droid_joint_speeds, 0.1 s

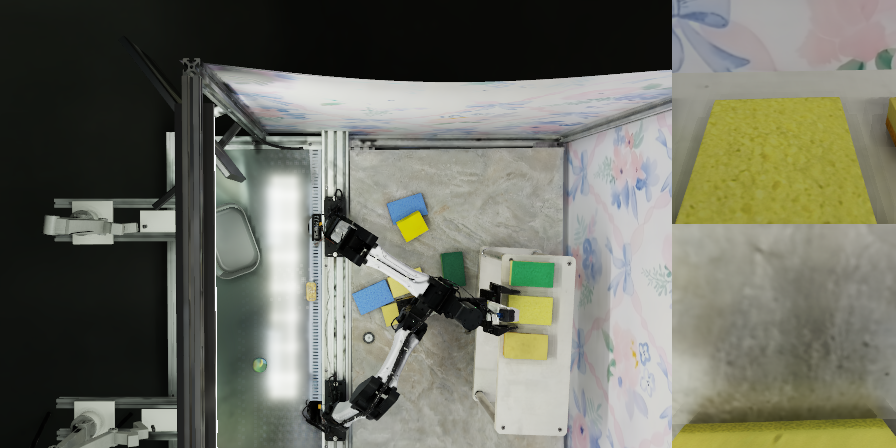R joints 56 122 88 -51 4 40, 246 32 14, 11 2 -99, 25 -97 0, 58. L joints -33 99 94 -9 -29 -7, 487 89 365, 97 -6 -22, -6 -100 0, 91. Camera 5 357 2005, 0 -2 -100, 100 0 0

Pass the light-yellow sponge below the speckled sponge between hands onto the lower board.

[-0.02, -0.06, 0.05, -0.21, 0.00, 0.05, 0.82, 0.03, 0.00, 0.02, -0.02, 0.03, 0.01, 0.01]
